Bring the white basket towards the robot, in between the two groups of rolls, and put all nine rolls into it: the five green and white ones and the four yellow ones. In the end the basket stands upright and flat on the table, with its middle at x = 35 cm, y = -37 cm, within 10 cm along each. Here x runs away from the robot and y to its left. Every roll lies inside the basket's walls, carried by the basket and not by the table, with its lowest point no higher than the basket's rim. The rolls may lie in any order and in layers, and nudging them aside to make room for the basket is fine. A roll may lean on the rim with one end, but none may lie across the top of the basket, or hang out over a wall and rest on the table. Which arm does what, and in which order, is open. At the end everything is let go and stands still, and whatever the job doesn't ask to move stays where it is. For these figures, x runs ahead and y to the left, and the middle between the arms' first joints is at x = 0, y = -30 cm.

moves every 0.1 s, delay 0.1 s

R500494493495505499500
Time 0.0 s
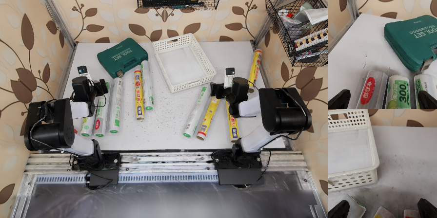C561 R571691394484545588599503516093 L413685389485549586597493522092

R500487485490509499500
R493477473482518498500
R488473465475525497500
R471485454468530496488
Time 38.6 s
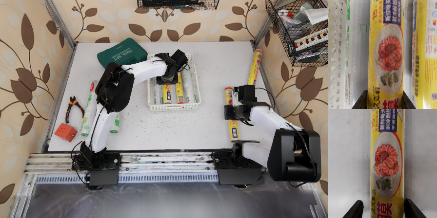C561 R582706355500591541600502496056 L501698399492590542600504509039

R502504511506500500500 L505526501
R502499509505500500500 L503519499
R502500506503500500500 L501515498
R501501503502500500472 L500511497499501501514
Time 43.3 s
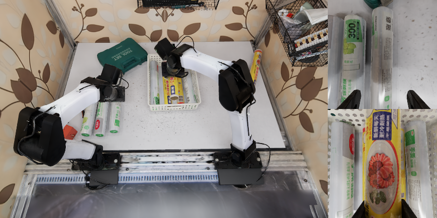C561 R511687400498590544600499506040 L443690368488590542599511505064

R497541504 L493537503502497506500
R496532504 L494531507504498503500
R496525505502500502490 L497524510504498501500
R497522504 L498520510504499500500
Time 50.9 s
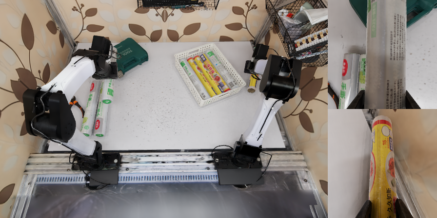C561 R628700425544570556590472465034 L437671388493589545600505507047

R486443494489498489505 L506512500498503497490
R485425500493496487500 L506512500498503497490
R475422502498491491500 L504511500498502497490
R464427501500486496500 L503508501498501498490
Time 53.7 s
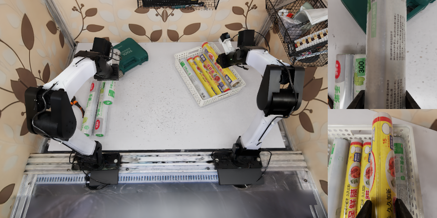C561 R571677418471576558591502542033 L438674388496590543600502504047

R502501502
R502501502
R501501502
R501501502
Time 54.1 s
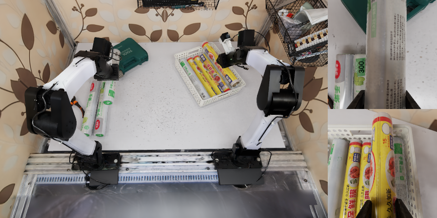C561 R571677418472576559591502541033 L438674388496590543600502504047

hold
hold
hold
R500502500
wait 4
R503512503
R506522507499499501500
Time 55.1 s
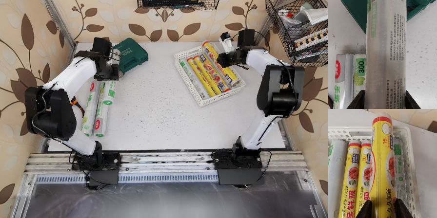C561 R571677419472575560591501541033 L438674388496590543600502504047

R506531506
R505539502
R503536498
R503533497
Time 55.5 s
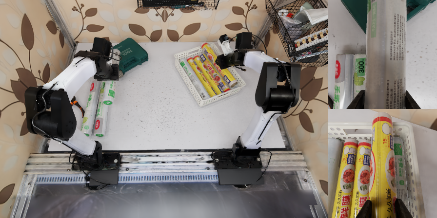C561 R571684421472576559591501541033 L438674388496590543600502504047

R503524498
R503517497
R503512497500499500517
R502511497499499500517
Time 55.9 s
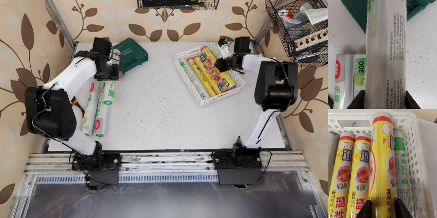C561 R571687421472575560591501541038 L438674388496590543600502504047

R502512496498499500511
R502515492496499501500
R502515492496499501500
R502513493496499501500
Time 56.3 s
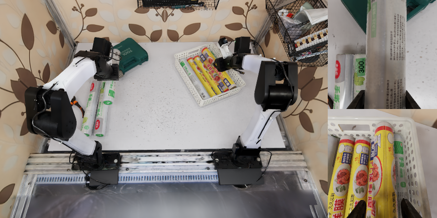C561 R571688421472574560591501542048 L438674388496590543600502504047

R503497490
R504481487
R498466473497500499500
R490450461496500498500
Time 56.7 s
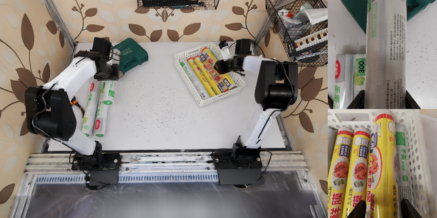C561 R573688418471577557591503542048 L438674388496590543600502504047

R470459451492500496500
R454479445486500494500
R442504439480501493500
R444516435476504491500
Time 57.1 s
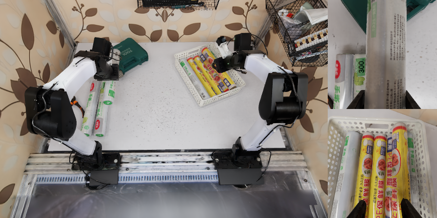C561 R559677405471580552588501547049 L438674388496590543600502504047

R452514437478507490500
R457507440481508490500
R468502451485509491496
R478498461488509492500
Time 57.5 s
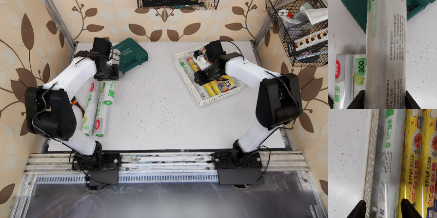C561 R540683386478592532587504549048 L438674388496590543600502504047

R493493478493509494500
R501491490497508496500
R506492497499507497500
R505492498500505497500
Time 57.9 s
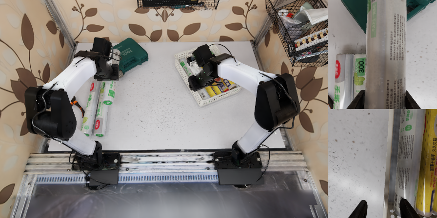C561 R538683381482594528589504545045 L438674388496590543600502504047

R504492499501504498500
R503491500501503498500
R502492500501502498500
R500492500
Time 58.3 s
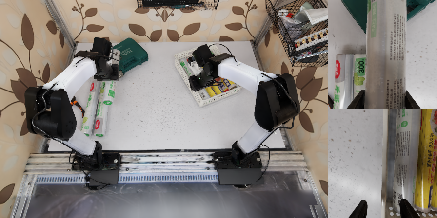C561 R539683381485595528591502542045 L438674388496590543600502504047

R500495499
R500497499
R500498500
R499497500
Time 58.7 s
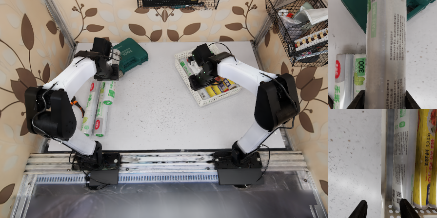C561 R539682380486595528591501542045 L438674388496590543600502504047

R499497501
hold
hold
hold
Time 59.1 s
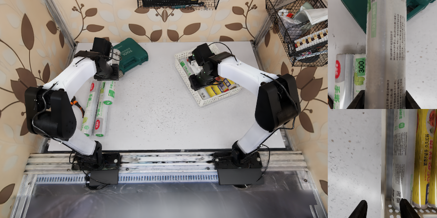C561 R539681380486595529591501542045 L438674388496590543600502504047

hold
R499508500
R499516500500501501500
R499525500
R500533498
R499533499
R499531501
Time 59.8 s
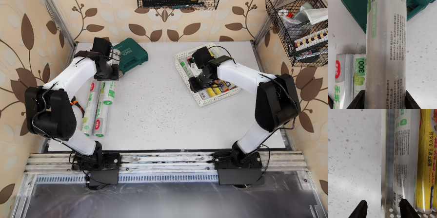C561 R539686380485594529591502541045 L438674388496590543600502504047

R498524501
R499519500
R500515499499500499460
R500515498498500499460
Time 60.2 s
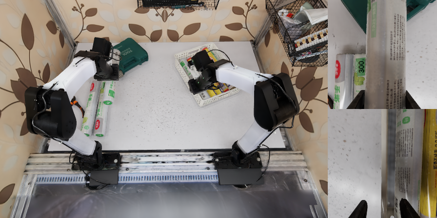C561 R538689381484594531591502541024 L438674388496590543600502504047

R501516497497500499477
R501516496497500499495
R500515496497500499495
R501515496497500499495
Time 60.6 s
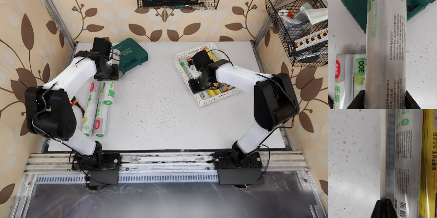C561 R538689381485594532591501541006 L438674388496590543600502504047

R492515494497504499495
R484514491497507499495
R466514486497513500495
R452513481495518501495
R439513476494521501495
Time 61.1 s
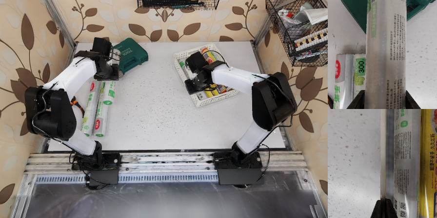C561 R531689381490593536595498532006 L438674388496590543600502504047

R434512472493521502495
R434513468492521502495
R436513467492520502495
R441513468492519501495
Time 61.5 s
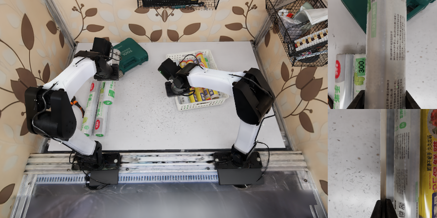C561 R509689376495592539599500515006 L438674388496590543600502504047

R446513468492517501495
R460513471492514500495
R472513474491511500495
R486513479491508500495
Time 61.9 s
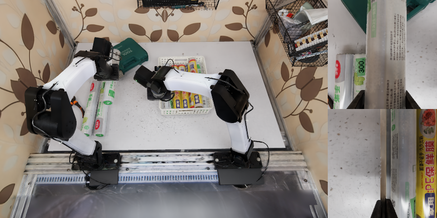C561 R493689371499592540600500502006 L438674388496590543600502504047

R494513483492505500495
R499513484492504500495
R500513485492503500495
R500513485492503500531
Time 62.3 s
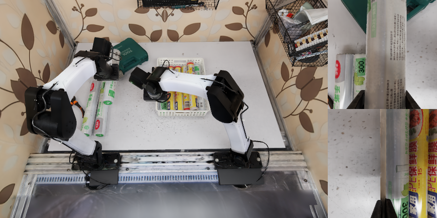C561 R492689370499592540600500501006 L438674388496590543600502504047

R500513485492503500531
R500511488494502499522
R504503498
R506497505
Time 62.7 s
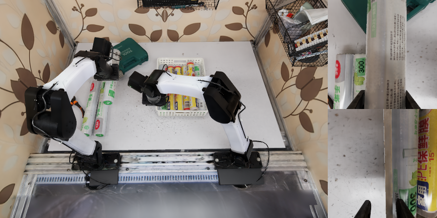C561 R490693364499595531600502497036 L438674388496590543600502504047

R505495507503499499500
R504495508503499499500
R503481507503499499500
R502467505503499499500
R504442505503499500500
R507424505503499500500
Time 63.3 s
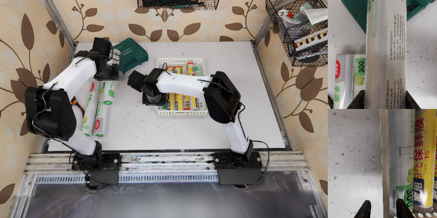C561 R490688365500595531600501498036 L438674388496590543600502504047

R536434505504499499506 L512500500
R566451505506498498506 L524500500
R591472504506498497509 L546501499
R591481508508497498506 L562501500500501500490
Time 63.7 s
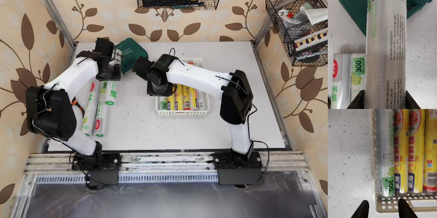C561 R507673365501595532600500497044 L444675387496590543600503503047

R580485512510496501508 L571498502
R573487514511494502506 L572495505502497499490
R572487515511493502509 L570494505503495500490
R573487515511493502506 L569496504502495500490
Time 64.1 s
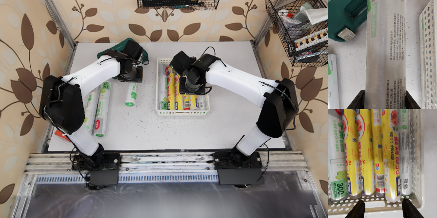C561 R537671367503593537600499495054 L471676388500591542600502497047

R571487514511492502508 L568498502501495501490
R570488513511490502506 L567498502501495501490
R569489513510489501509 L566499501501494502490
R567489513510488501506 L566499500501495502490
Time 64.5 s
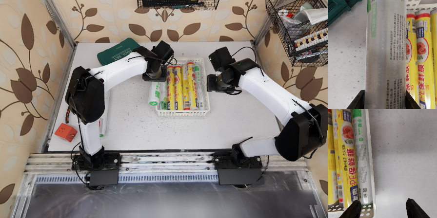C561 R565669370504590543600500492065 L497676389501590543600501496047

R552490513509487501506 L564500499501495503490
R539491512509486501500 L561501498501496503490
R515492511508486501500 L545502497500496504490
R500493510508487501500 L530503496499496505490
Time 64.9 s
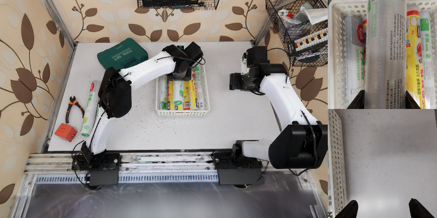C561 R584668372503589546600500494070 L522676390504589545600498496047

R492492509507490501500 L508503497499496506490
R493492509507493501500 L495502498499496507490
R495491508506495501500 L487503498500497507490
R495492508506496501500 L490501500501497506490
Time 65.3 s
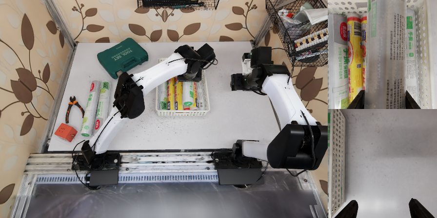C561 R583668372499588547600501500070 L527676389502590543600499497047

R496493507505497501500 L492502501501498504490
R498495505504498500500 L492502502501498504490
R499498503 L494501502501498503490
L497501501
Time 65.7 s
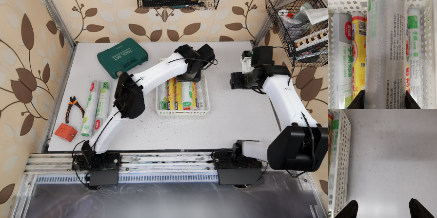C561 R582666374497586551600501503070 L525676389499590543600502499047

hold
hold
hold
hold
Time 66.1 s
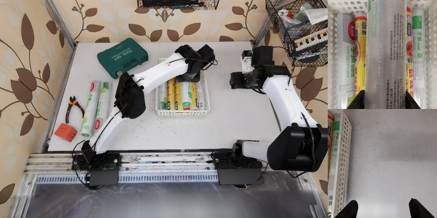C561 R582666374497586552600501503070 L524677389497590543600504500047

hold
hold
hold
hold
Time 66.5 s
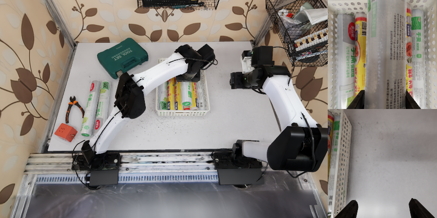C561 R582666374497586552600501503070 L524677389497590544600504500047

hold
L498508506500498500490
L495516511500496500490
L496529511500497500490
L496540510
L496541507
L500530505
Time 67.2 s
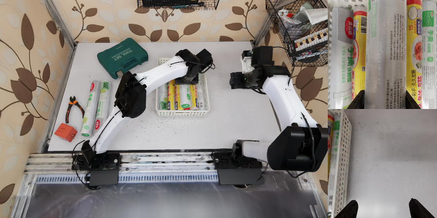C561 R582666374497586552600501503070 L522689390492591541600507502047

L505517507503499496490
L505512507504499495490
L503506505503499496490
L500504503502499498490
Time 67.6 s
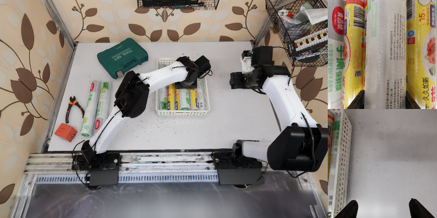C561 R582666374497586552600501503070 L523695391494590542600505502047

L499498503501499498514
L499498502501500498510
L499498502501500498507
L503498500500500497500
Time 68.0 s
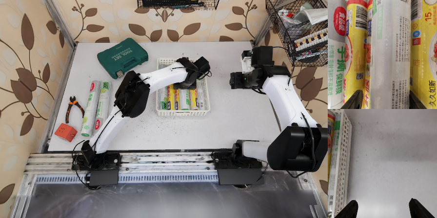C561 R582666374497586552600501503070 L522695392493590544600506503057

L502499500
L503498499
L502486495
L502474491
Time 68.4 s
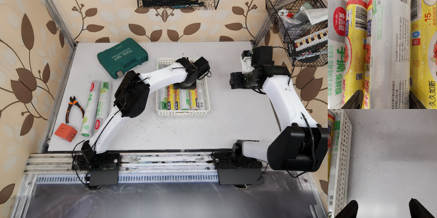C561 R582666374497586552600501503070 L522695392493590544600506503057

L498453483
L492435476
L466441470
L443458466498500502500
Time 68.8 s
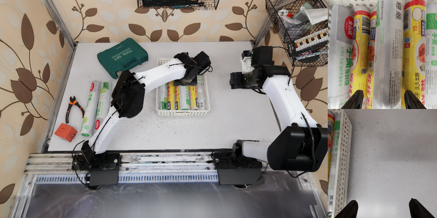C561 R582666374497586552600501503070 L522680390499588547600499504057

L420487467496500505500
L419505477497500504500
L421514487498500503500
L425514489
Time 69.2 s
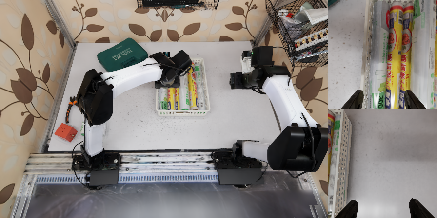C561 R582666374497586551600501503070 L494676379495590544600502508057

L429510488499503501505
L430507487500503501505
L430508487500504501500
L429511485499504502500
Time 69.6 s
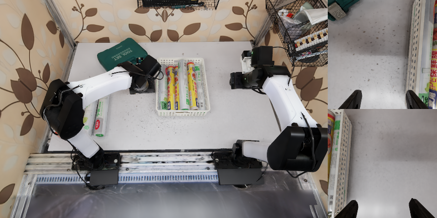C561 R582666374497586551600501503070 L469679374494589545599501511061

L429512484498505502500
L429513484497505502500
L431513483497506502500
L433514483496508502500
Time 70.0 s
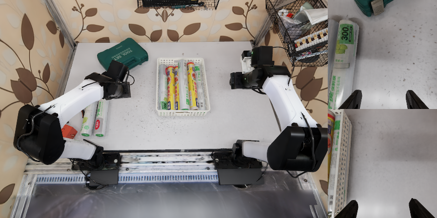C561 R582666374497586551600501503070 L442681369493588546599500516061

L448513484495509502505
L461511487495510502505
L484509491496511501500
L498508493496511500500
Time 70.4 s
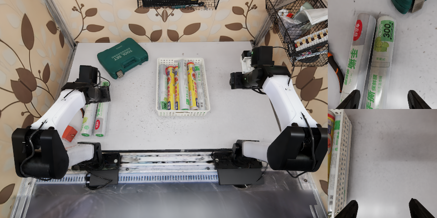C561 R582666374497586551600501503070 L425683366491588546599502516066

L505506494496509500500
L505505495496506500500
L504505494496504500500
L503505494496503500500
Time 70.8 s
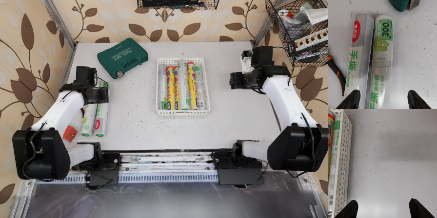C561 R582666374497586551600501503070 L425683366493588546599502510066

L503505494496502500500
L502505494496502500500
L501505495496501500500
L500504497
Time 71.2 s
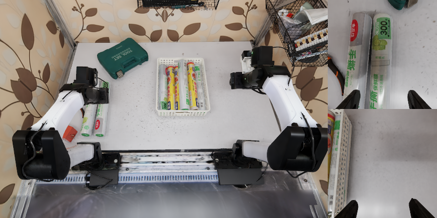C561 R582666374497586551600501503070 L426684365494589545600502508066

L500503498
hold
hold
L500498501
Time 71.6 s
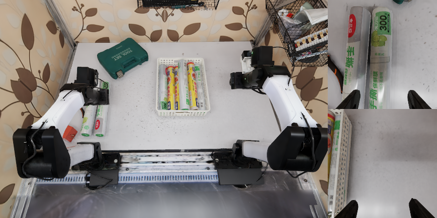C561 R582666374497586551600501503070 L426685364494590543600503508066

L500498502
L500498502
L500498502
L500498502
L500498502
L500498502
L499509502501501500500
L498520502
L499531501
L499539499500502500500
L500535501
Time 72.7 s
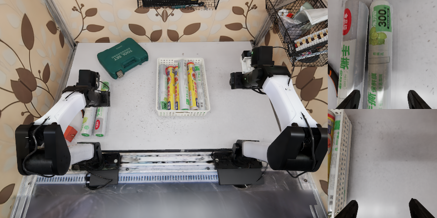C561 R582666374497586551600501503070 L426693363495591541600503507066

L500529505504501499500
L502522507505501499500
L503519506505500500500
L504517505504500500500
